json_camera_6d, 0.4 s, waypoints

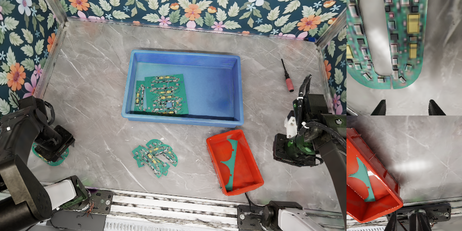R 314 121 681, -2 39 92, 96 25 -8, 18. L -368 121 797, 2 44 90, 56 -75 35, 46. Camera 824, 2 -38 -92
{"right": {"position": [0.314, 0.121, 0.681], "rotation": [0.264, -0.884, 0.385, 0.964, 0.252, -0.083], "gripper": 0.018}, "left": {"position": [-0.368, 0.121, 0.797], "rotation": [-0.826, -0.497, 0.267, 0.564, -0.747, 0.353], "gripper": 0.046}}

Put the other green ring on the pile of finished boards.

{"right": {"position": [0.314, 0.122, 0.681], "rotation": [0.264, -0.884, 0.387, 0.964, 0.252, -0.083], "gripper": 0.018}, "left": {"position": [-0.437, 0.121, 0.794], "rotation": [-0.824, -0.523, 0.220, 0.567, -0.757, 0.325], "gripper": 0.048}}
